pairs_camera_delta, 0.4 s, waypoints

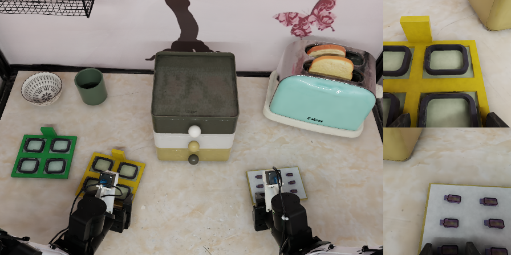R 182 174 893, -15 -36 92, 98 -14 10, 32. L -187 171 890, 20 -41 89, 97 22 -11, 65. Camera 867, 2 -54 -84

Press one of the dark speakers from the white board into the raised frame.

R: position x=+0 y=+3 z=+6 rotation rx=+0.0 ry=+0.1 rz=+0.3 grip=-1 | L: rotation rx=-0.8 ry=-0.2 rz=+0.0 grip=-1
